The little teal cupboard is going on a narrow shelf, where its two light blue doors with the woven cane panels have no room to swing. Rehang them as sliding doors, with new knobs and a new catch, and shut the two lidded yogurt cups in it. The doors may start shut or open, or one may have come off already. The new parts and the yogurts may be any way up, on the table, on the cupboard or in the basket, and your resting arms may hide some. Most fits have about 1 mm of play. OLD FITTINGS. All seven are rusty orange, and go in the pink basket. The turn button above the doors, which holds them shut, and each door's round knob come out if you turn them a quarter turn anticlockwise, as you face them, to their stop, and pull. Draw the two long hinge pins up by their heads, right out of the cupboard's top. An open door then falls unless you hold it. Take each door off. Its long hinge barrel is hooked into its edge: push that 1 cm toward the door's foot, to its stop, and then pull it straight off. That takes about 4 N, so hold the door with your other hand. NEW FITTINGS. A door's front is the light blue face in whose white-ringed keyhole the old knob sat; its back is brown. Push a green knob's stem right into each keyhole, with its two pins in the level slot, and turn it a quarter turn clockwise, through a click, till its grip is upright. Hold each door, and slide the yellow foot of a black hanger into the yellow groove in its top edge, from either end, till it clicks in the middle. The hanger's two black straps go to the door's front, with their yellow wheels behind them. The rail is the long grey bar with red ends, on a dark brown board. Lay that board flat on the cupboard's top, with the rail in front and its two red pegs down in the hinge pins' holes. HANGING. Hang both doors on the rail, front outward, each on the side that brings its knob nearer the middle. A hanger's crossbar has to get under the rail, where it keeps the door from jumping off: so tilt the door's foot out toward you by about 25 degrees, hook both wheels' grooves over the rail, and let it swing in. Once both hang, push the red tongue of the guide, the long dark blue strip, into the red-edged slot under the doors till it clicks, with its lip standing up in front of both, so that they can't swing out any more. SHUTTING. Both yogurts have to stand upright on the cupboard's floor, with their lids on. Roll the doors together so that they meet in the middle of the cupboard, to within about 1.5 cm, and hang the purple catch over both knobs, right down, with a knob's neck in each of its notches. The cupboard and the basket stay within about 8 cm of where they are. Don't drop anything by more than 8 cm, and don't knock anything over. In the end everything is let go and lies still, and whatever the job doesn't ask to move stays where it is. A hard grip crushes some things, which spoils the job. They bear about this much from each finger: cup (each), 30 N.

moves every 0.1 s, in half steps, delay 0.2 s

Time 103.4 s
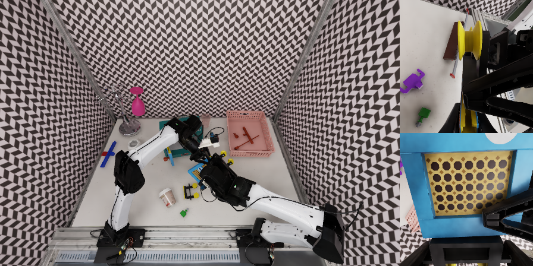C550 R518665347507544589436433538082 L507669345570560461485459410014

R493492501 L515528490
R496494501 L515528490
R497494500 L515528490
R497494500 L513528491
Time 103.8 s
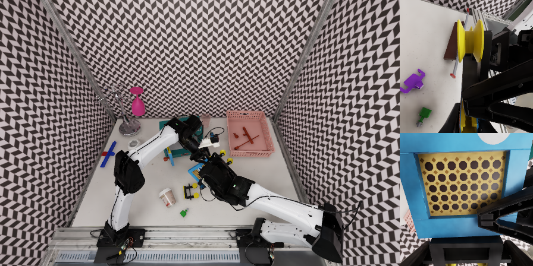C550 R518664347507544590436433538082 L508669345570560461485459410014

R496496498 L515528490
R497496500 L515528490
R497496500 L515528490
R497496500 L515528490
R496496498 L513528491
R496496498 L513528491
R497496500 L515528490
R496496498 L515528490
R500500497 L513528491
R503506495 L513528491
R502506496 L515528490
R506512495 L515528490
R508516494501500502490 L513528491
R509520492 L513528491
R509520492 L513528491
R509518492 L514528488
R509518492 L514526488496504501490
R509518492 L514526488496504501490
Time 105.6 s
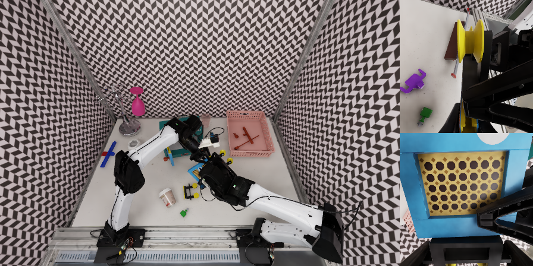C550 R518664347507543590436433537082 L507669346570561462485460410014

R509518492 L514526488494504502490
R509518492 L514526488494504502490
R508516491 L514526488494504502490
R506514492 L512524490493504501490
R505512493 L511522491493502501490
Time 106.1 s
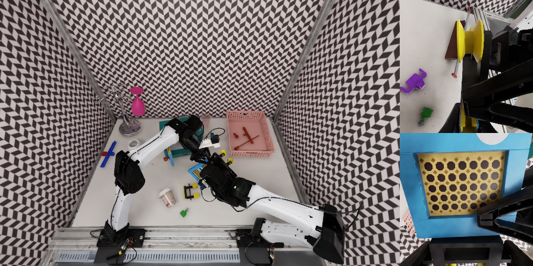C550 R518665347506542590437432536082 L508669345569561462485461409014

R503510495 L508520491493502501490
R502506496 L506516492493502501490
L505512493493502501490
L503510495493500501490
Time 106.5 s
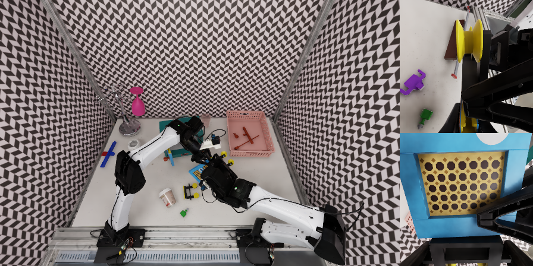C550 R519666347506543590437432537082 L509671345569561461484461409014

L503508495
L503508495
L502508496
L502508496
